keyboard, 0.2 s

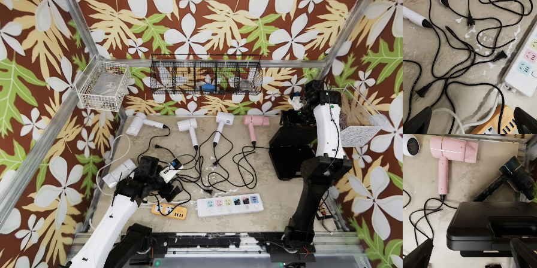R 426 635 571, -3 93 36, 100 0 8, 95. L -115 732 317, 48 78 40, 65 -1 -76, 95. Camera 887, 0 78 62, 100 0 0

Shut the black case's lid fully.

R> f10 w6 k1
